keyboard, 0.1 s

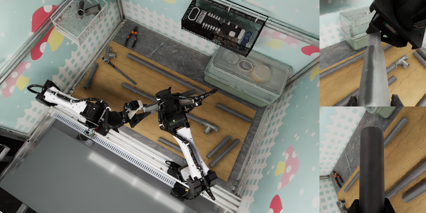R 89 916 358, 27 66 70, 25 65 -71, 27. L -63 908 294, 87 27 42, 43 1 -90, 33. Camera 1206, 0 95 32, 100 0 0

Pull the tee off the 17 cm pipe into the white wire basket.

R> d10 r2 e2 l2 x27 L> a2 r1 s3 k1 e1 x33
